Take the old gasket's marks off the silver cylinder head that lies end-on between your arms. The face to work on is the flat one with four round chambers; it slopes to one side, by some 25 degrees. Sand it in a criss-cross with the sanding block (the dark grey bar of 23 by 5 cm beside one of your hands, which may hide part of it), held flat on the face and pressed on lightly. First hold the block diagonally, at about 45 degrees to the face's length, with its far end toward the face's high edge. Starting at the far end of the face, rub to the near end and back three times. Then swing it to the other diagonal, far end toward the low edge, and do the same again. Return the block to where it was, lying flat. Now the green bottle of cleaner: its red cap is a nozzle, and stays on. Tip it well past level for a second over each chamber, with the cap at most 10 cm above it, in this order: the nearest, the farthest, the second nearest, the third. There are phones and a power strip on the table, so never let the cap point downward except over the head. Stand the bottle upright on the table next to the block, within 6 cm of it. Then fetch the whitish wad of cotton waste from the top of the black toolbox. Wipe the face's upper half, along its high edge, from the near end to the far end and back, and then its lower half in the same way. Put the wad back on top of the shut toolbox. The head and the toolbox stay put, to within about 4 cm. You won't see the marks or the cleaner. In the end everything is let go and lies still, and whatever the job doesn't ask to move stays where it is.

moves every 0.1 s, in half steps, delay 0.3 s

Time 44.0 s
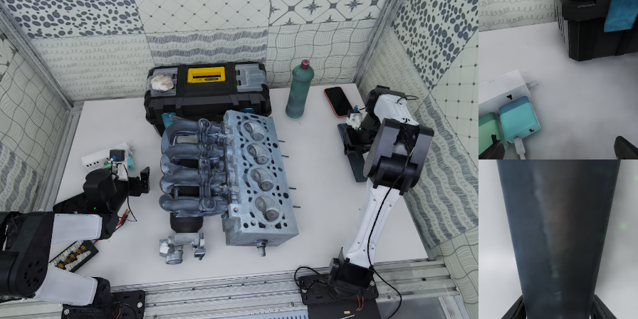C558 R597705386499600501600501508050 L416693366506544590599504491088

R509510489494500494490
R507508489496500496490
R506502494
R502502496
hold
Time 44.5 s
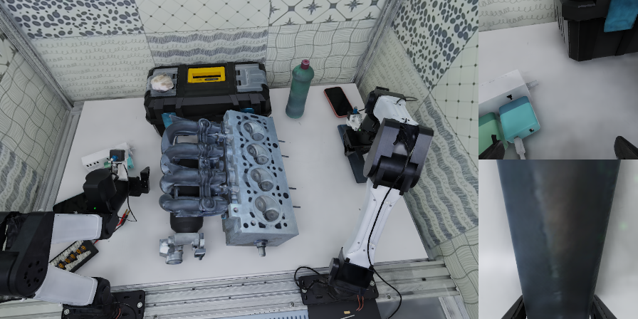C558 R597706386500600501600500509050 L416693366506544590599504491088

hold
R500498500500500500517
R500498500500500500517
R500498500500500500516
hold
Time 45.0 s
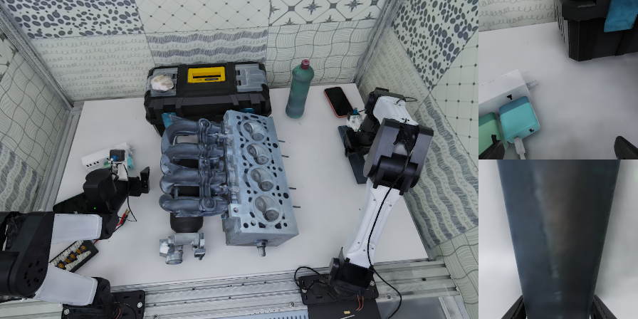C558 R598707385501600500600499509050 L416693366506544590599504491088

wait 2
R498488502506500500500
R496478504512500501500
R487446509532500503506
R478414518550500504506
R457384541574500508509
R443368566592500509506
